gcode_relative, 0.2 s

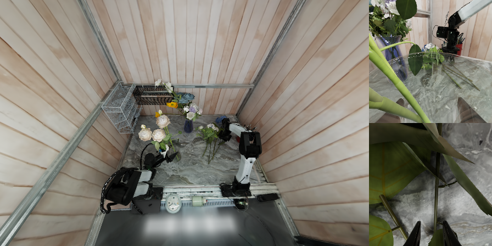R 402 -311 29, 7 -4 -100, -63 -77 -1, 27. L 251 126 165, 57 -82 0, -82 -57 0, 67. Camera -110 63 897, 64 -2 -77, -3 -100 1

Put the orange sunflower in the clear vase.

T1 G91 G1 X0.1 Y0.3 Z1.0 A0.0 B0.0 C0.0 S28.1
T2 G91 G1 X0.0 Y0.0 Z0.0 A0.0 B0.0 C0.0 S26.3
